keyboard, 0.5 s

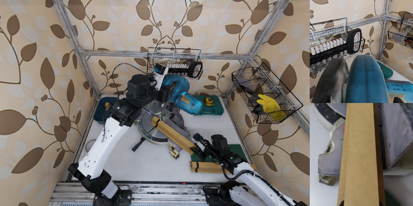R 246 792 329, -57 65 50, 66 1 75, 30. L 61 399 452, 66 16 73, 74 -1 -67, 64. Camera 909, 1 76 65, 100 -2 0

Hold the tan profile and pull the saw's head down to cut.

R> x21 L> x1
